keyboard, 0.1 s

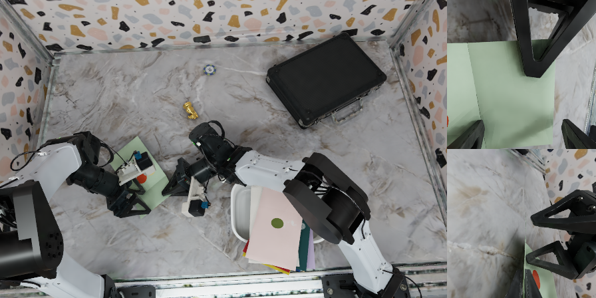R -145 779 197, -83 37 -41, -50 -83 25, 2. L -206 786 178, 64 74 -20, 38 -53 -76, 73. Camera 828, 0 93 38, 100 0 0

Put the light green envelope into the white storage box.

R> d2 r14 w1 x2 L> a7 r12 s3 z13
